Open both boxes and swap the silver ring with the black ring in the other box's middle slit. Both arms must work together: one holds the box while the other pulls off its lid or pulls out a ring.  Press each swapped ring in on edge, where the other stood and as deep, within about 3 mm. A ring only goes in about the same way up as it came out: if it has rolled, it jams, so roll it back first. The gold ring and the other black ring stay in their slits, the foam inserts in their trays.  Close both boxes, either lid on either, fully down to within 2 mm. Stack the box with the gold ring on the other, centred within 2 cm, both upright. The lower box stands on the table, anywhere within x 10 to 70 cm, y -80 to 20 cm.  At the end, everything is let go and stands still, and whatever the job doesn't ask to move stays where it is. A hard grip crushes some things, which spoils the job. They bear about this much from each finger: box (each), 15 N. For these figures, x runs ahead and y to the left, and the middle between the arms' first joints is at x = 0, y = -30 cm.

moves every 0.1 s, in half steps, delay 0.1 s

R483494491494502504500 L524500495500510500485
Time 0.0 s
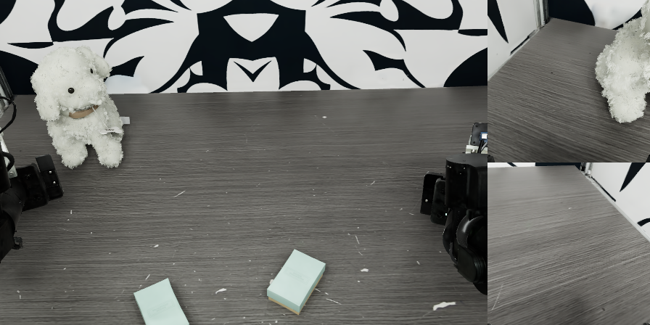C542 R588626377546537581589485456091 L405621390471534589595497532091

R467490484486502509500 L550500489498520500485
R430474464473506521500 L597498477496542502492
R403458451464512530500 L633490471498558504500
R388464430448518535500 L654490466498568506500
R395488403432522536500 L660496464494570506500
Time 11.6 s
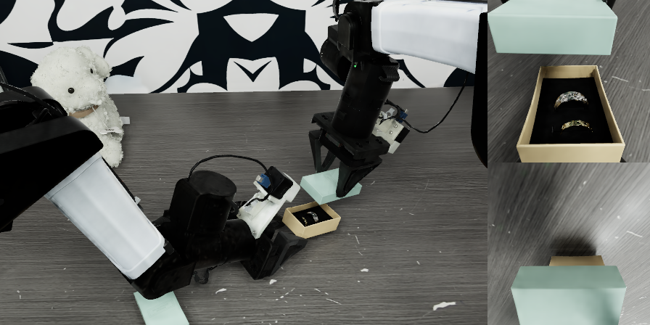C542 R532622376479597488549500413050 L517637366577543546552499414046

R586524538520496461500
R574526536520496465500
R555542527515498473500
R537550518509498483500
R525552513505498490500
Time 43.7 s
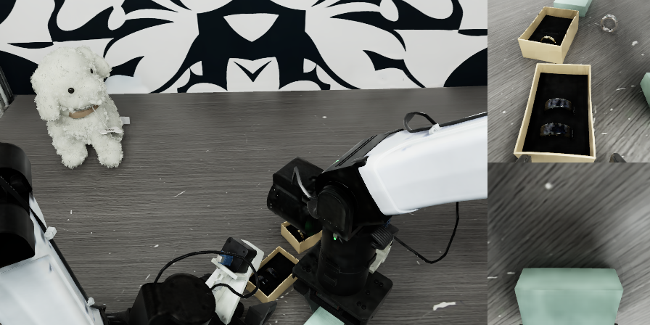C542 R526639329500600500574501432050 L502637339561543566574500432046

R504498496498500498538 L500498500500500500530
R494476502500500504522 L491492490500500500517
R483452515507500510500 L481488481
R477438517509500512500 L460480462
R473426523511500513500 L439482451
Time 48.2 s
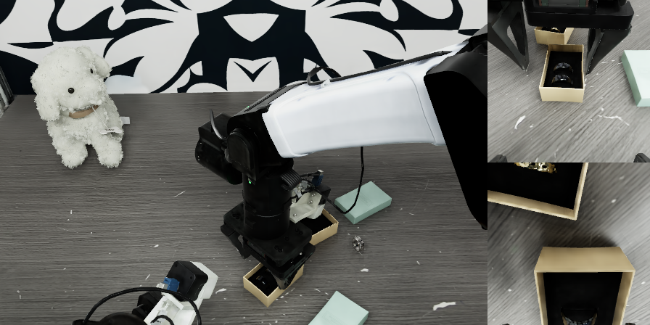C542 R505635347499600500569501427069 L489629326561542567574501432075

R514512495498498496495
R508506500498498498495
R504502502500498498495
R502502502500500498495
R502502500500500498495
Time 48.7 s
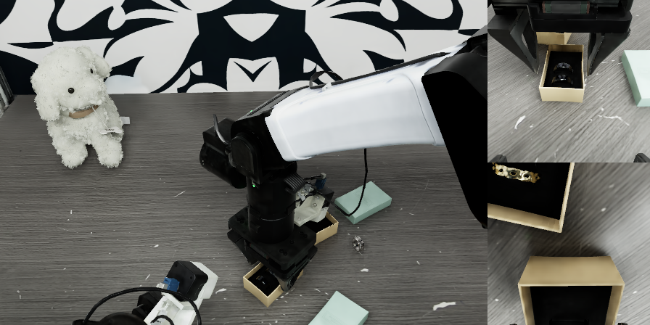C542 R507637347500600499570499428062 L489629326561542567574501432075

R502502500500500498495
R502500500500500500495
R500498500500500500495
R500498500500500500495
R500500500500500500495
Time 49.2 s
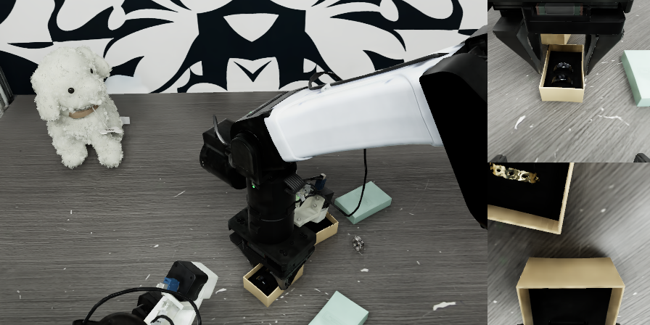C542 R507637346501600499570499428052 L489629326561542567574501432075

R502498500500500500495
R500498500500500500495
R500498500
hold
hold
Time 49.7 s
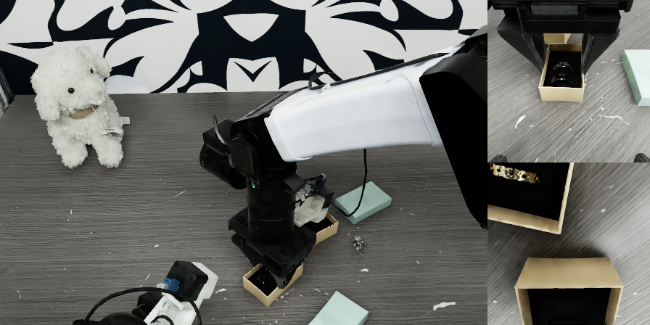C542 R507637346501600499570499428046 L489629326561542567574501432075

R500488500
R500476500
R502468500
R500460500
R496460498493498510500
R496460496485496521500
R493462490474494533500 L513510511
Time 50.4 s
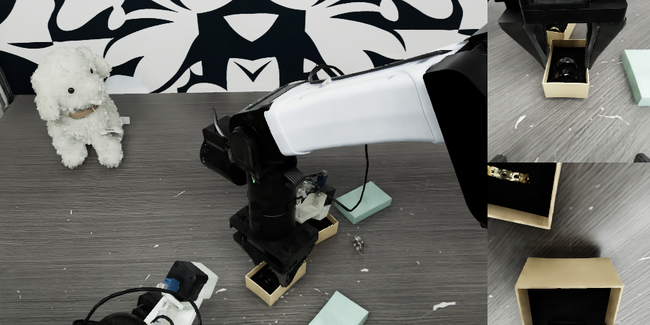C542 R508635346501600495570496428046 L489629326561542567574501432075

R489462485466490542500 L523520525
R483466481470488542500 L530522528
R479472479474488537500 L533508526
R475484481485490527500 L529490515503502490500
R479496485491494518500 L520486509503502490500
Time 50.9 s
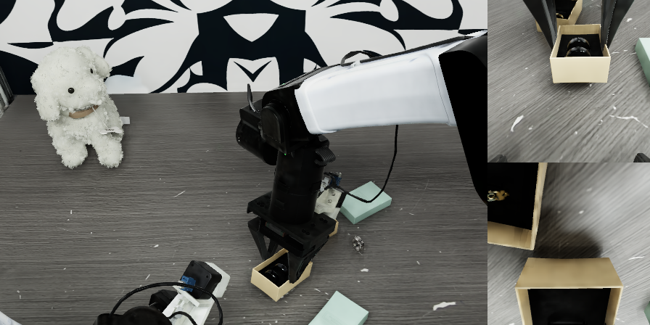C542 R510633345485597479572496430046 L492634329559546567574502433075

R483498489495496512500 L512488503504502494500
R485498491497498510500 L508494504
R488498493496498508500 L506496504
R488498493498498506500 L506498504
R490498495498498506500 L504498504
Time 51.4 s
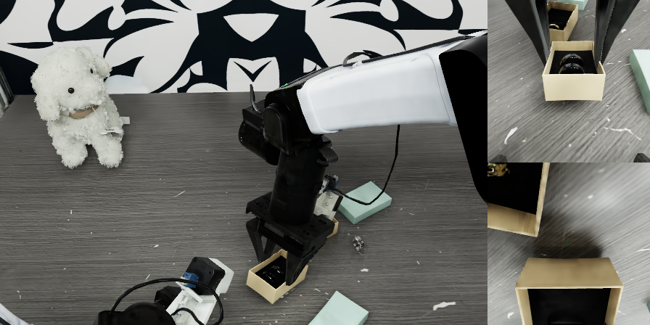C542 R508633344481595476573497432046 L493633329561543567574501433075

R490498495498498506500 L502498504
R492498494
R494498496
R496498498
R498496498
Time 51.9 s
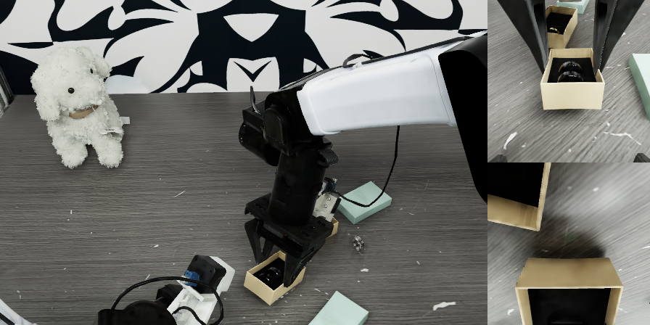C542 R507633344479595475574498432046 L494632330561542567574501432075

hold
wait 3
L515508513498500500495
L529516526498500500495
L542520540500502500495
L548516544502504498495
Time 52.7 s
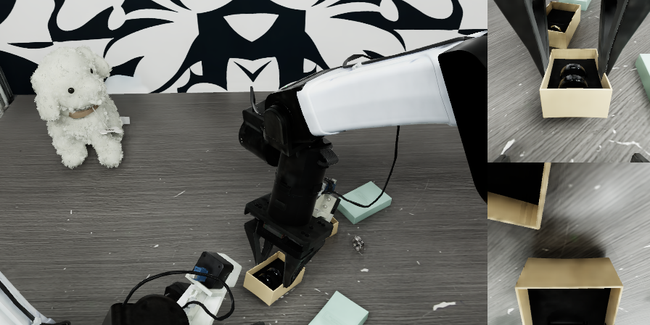C542 R507633344479594475574498432046 L496635333559544567575501433071

L542506534502504496495
L533496522502504496495
L518492507502504496495
L508496500500504498495
L502502498500504500495
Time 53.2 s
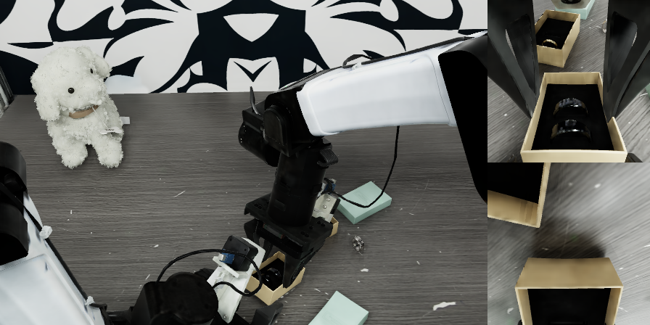C542 R507633344479594475574498432046 L503636339560543567574500433063

L500502498500502500495
L500502498500502500495
L498502498500500500495
L498502498500500500495
L498502498500500500495
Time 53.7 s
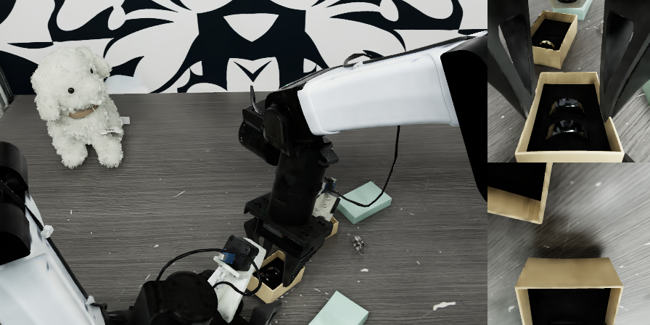C542 R507633344479594475574499432046 L503636339561542567573500432054

L498504498500500502495
L498502498500500502495
L498502498500500502495
L498504498500500502495
L498502498
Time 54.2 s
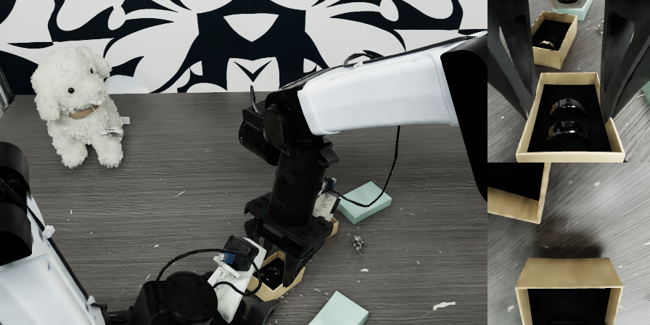C542 R507633344479594475574499432046 L503636339561542567573500432047

L498502498
L496502498
L496502500
L496502500
L496502500
L496502500
L496502500
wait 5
R500500502500500500522
R500500502500502500522
R500480502500500500513
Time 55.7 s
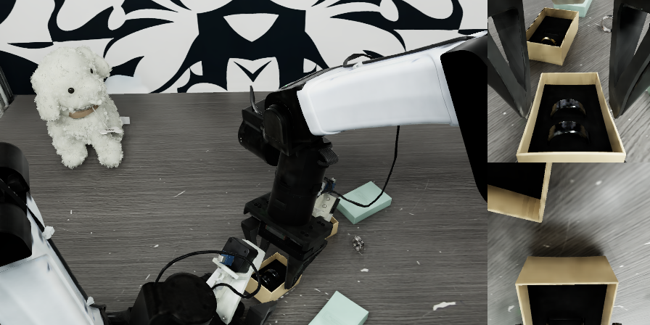C542 R507633344479594475574499433061 L502637339561543567573501432046

R500460500 L506494502
R500444502 L506494502
R498436504 L506494502
R500444502 L504494502
R502456500 L504494502
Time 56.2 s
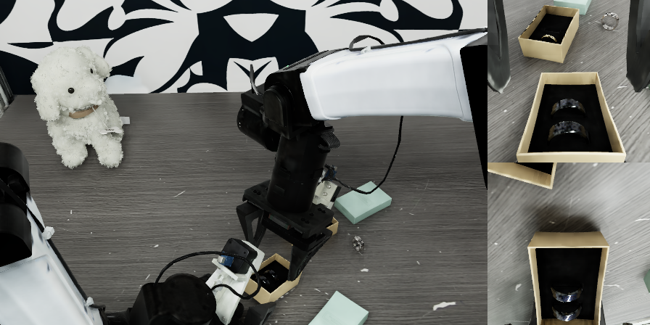C542 R507626344478595476574500433067 L502637339561544567573501432046

R504466500 L504494502
R504470502500496500500 L506496502
R508478504506466508500 L504496502
R510484507515438515500 L504496502
R513490511521412523500 L504496500
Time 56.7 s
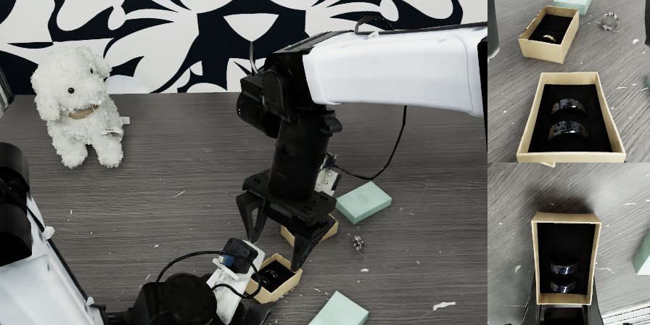C542 R507621343480594474579500438067 L502637339561544567573501432046

R515494515526398529500 L504496500
R519496519528390531500 L502496502
R519498517528386533500
R519500515530382532500
R519502513530380530500
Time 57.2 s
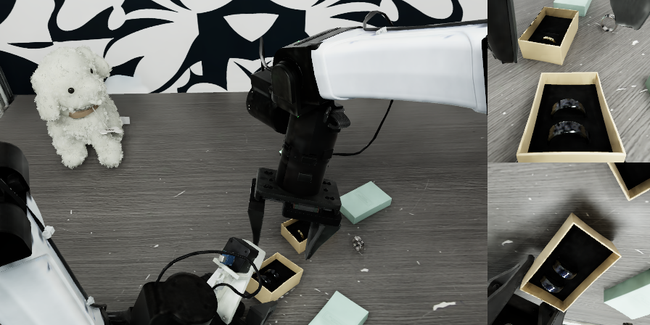C542 R510621345479594474598520495067 L502637339561543567573501432046

R518504509528384529500
R516506507526390529500
R514510503521410523500
R510512501517426519500
R500512498513452513500
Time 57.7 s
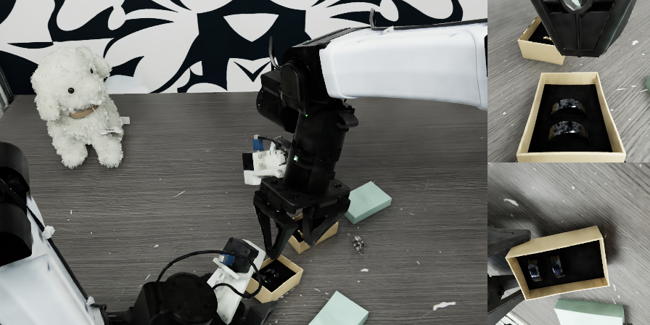C542 R514622346480594474576532557067 L502637339561543567573501432046

R492510496511472509500
R490506499506486506500
R492502502506492506500
R490500505504496504500
R492500504504498504500
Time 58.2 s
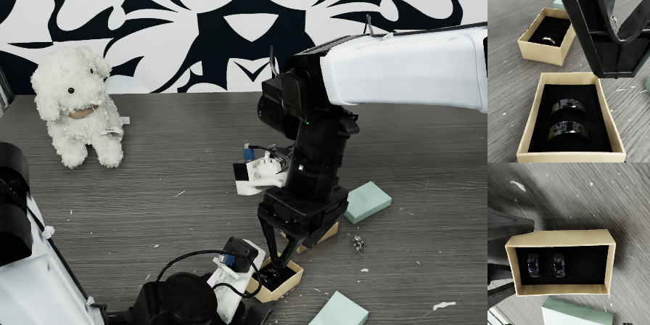C542 R514624345480595474566532568067 L502637339561543567573501432046

R494500504
R494500504
R494500502
hold
hold
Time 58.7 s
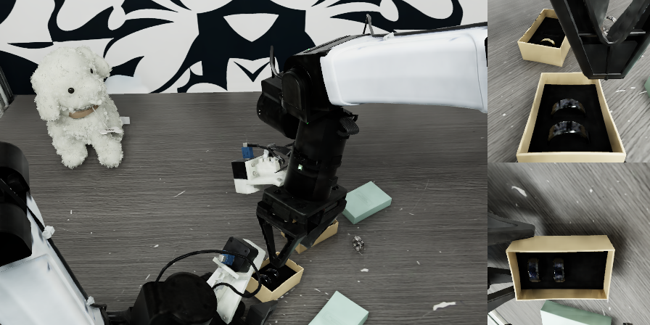C542 R513624346479595475565532569067 L503637339561543567573501432046

hold
hold
hold
R492506498500500502460
R482514497500500502460
R476520495498500502465
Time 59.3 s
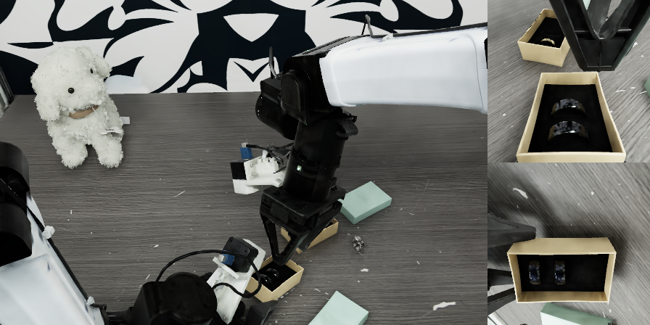C542 R513624346479595476564532570039 L503637339561543567573501432046

R474522497498502502486
R478528499496504500493
R484534499496504498500
R488540497494504498500
R490546497492504496500
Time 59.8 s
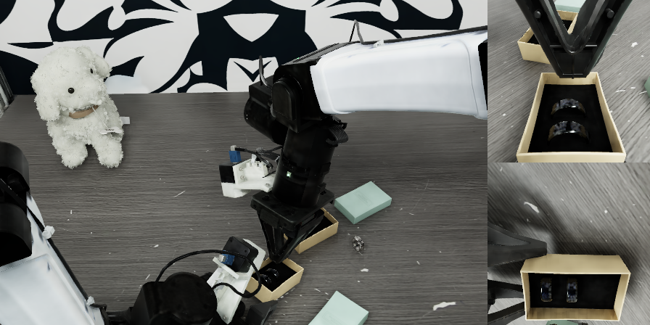C542 R509626345478595478562531572015 L503637339561543567573501432046

R494548498492506496500
R494546498492506496500
R496536498492506498500
R496528498494504498500
R496524498494504498500
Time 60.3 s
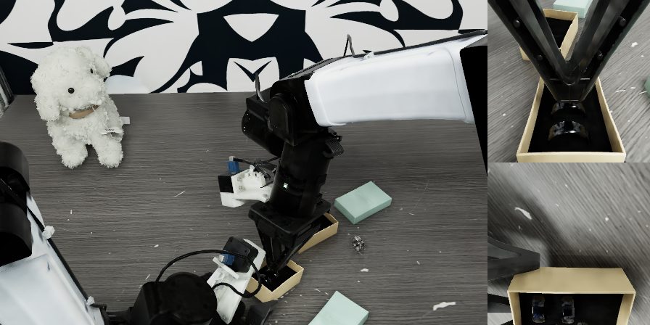C542 R508630345478595478562531572015 L503637339561543567573501432046

R498524496492504496500
R498522496492504496500
R498522496492504496500
R498518496494504498500
R496508498
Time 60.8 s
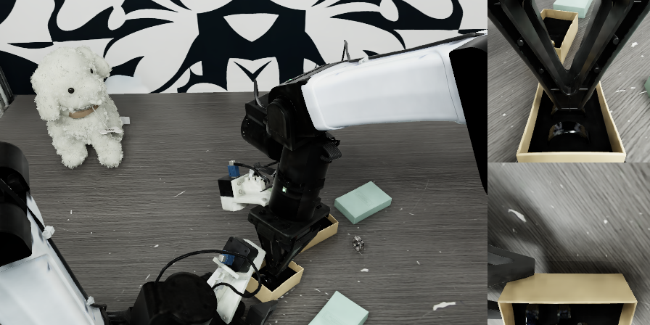C542 R508632345479595477563532571015 L503637339561543567573501432046

hold
hold
hold
hold
hold
R502502500500500500491
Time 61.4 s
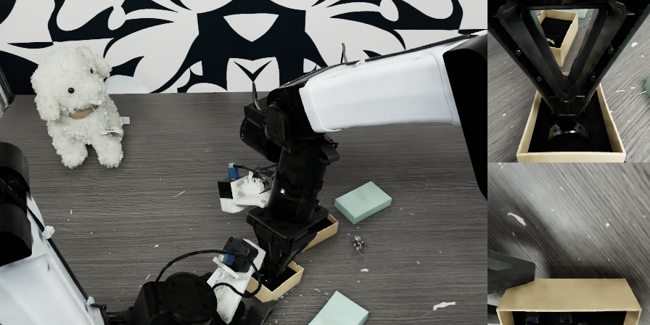C542 R508633345478595476564532569015 L503637339561543567573501432046

R502502500500500500492
hold
R504502502
R504502502
hold
R504494504
R506486506
R511470509
R515452511
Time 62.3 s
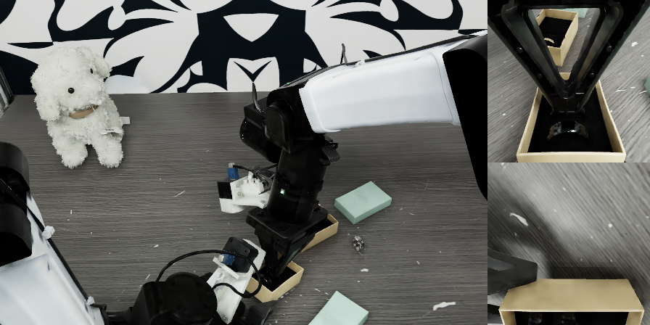C542 R508632345478594476564533569007 L503637339561543567573501432046

R517436515
R519426517
R519430519 L500506500
R519436515 L500512500
R532452542513512483500 L500516500
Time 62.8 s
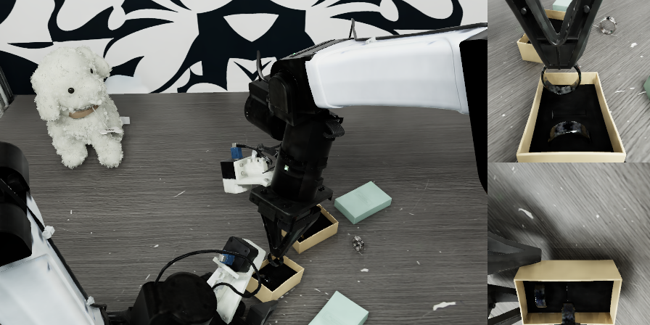C542 R509625348478594475565533568007 L503636339561542567573501432046

R546466572524526469500 L498524500
R557480599534538458500 L498520500
R566494611536546452500 L498514500
R561522587528538460500 L496512498
R551538561519526471500 L496512498
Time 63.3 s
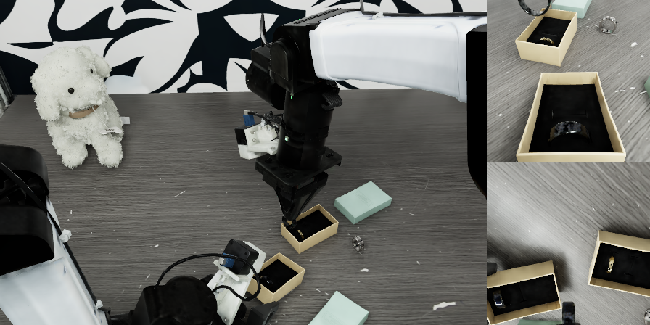C542 R515621361492599492579512561007 L503638339562542567573500432046

R536534536513516483500 L496512498
R523530525509510489500 L496512498
R515516519508506496500 L496512498
R509504518506504498500 L496512498
R509500514506504498500 L496512498
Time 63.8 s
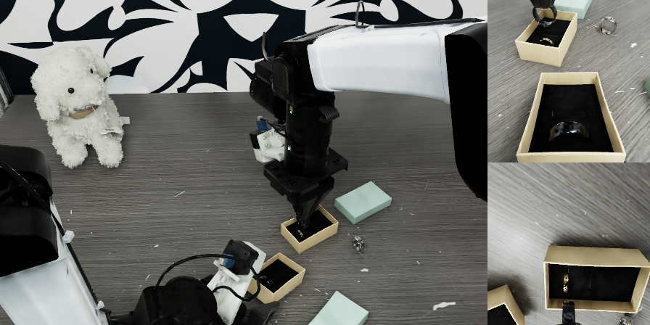C542 R520627366500600497584502555007 L503638339562541567573500432046

R509498512 L494512498
R509498510 L494510498
R509496510 L494510498
R508496508 L494510498
R506496506 L494510500
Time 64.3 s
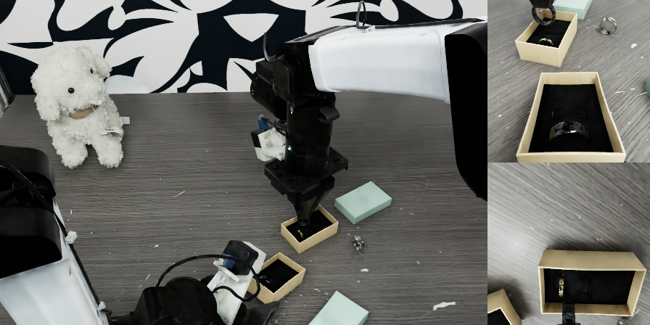C542 R520628367500600498584501554007 L503638339562541567574500432046

R502496504 L494510498
L496510498
L496510498
L496510498
L496508498
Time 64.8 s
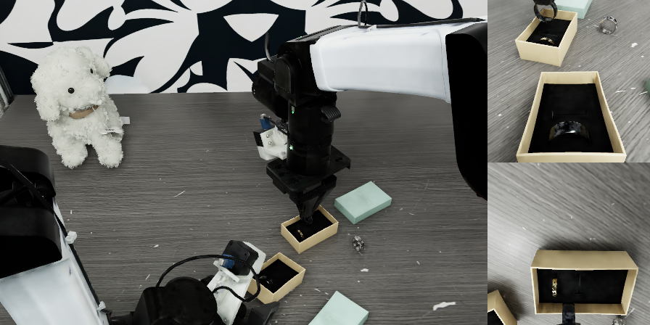C542 R521628367501600499585500553007 L503638339562541567574500432046

L496508498
L496506500
L496506500
L498504500
L498504498
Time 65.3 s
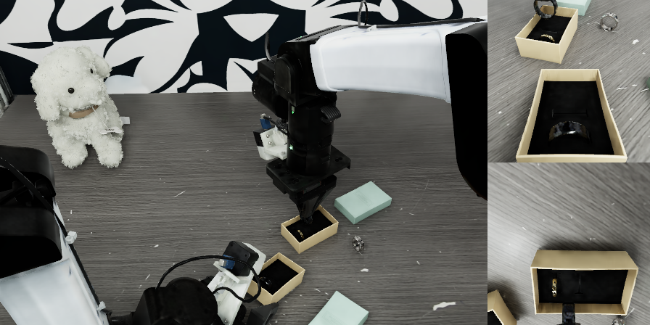C542 R521628367501600499585500553007 L503639339561542567574501432046

hold
hold
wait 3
R504510502
R506518504
R508524504
